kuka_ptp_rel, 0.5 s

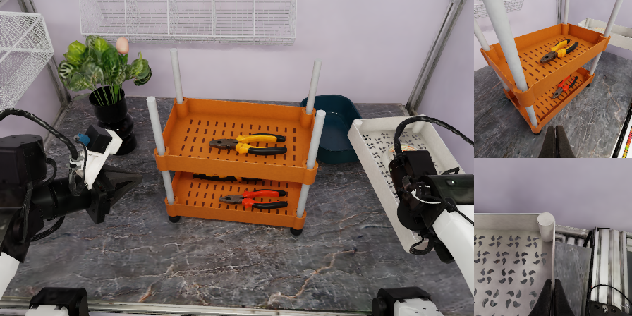R joints 4 43 46 -81 49 80, 115 -424 180, 17 -74 -65, -98 -16 -7, 2. L joints -3 30 43 -41 44 20, 182 175 266, 59 -73 -34, -77 -63 0, 0. Camera -249 -4 768, 69 -1 -72, 0 -100 1

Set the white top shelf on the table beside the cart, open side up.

R: PTP_REL {A1 4.97, A2 17.18, A3 -15.10, A4 14.09, A5 -1.94, A6 18.48}
R: GRIP(0.0)
